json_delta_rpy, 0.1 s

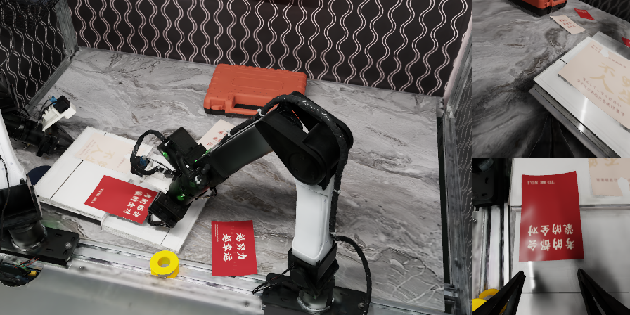R 126 53 52, 6 59 -80, 99 -12 -1, 75. L 292 344 25, 33 -76 -57, -84 -51 20, 0. Camera -569 -286 938, 70 17 -70, 23 -97 0

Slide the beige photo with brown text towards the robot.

{"right": {"position": {"x": -0.1, "y": -0.1, "z": 0.6}, "grip": 0.75}}
